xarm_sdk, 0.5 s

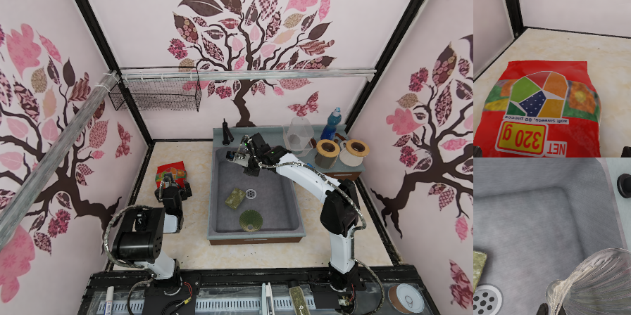R 422 19 180, 50 35 -79, 87 -25 43, 7. L 384 354 86, 90 29 -32, 29 -96 -4, 95. Camera -126 62 885, 64 -1 -77, -2 -100 -1
right.set_servo_cartesian([421.8, 18.8, 179.8, 151.4, -25.2, 86.8])
right.set_gripper_position(59)
left.set_servo_cartesian([384.4, 353.9, 86.3, -172.6, -71.0, 9.7])
left.set_gripper_position(847)

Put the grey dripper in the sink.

right.set_servo_cartesian([413.3, 109.4, 102.4, 150.7, -25.7, 100.0])
right.set_gripper_position(0)
left.set_servo_cartesian([384.4, 353.9, 86.4, -172.6, -71.1, 9.8])
